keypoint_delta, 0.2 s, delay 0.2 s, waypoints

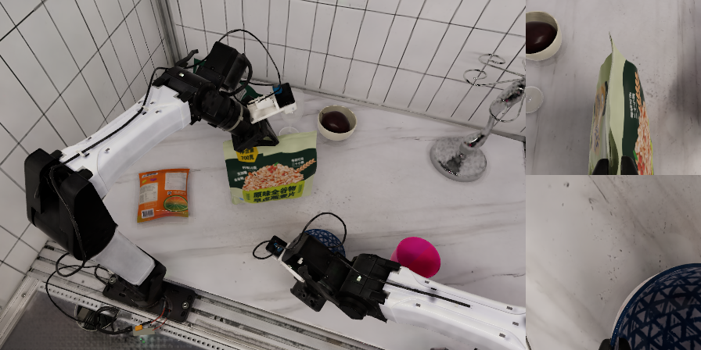R 91 719 226, -22 89 39, 58 -21 79, 4. L 22 568 465, 68 73 13, 18 0 -98, 9. Camera 808, 1 84 55, 100 -1 0

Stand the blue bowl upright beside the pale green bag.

R475505550498499504493501497 L562510529496498465509499448
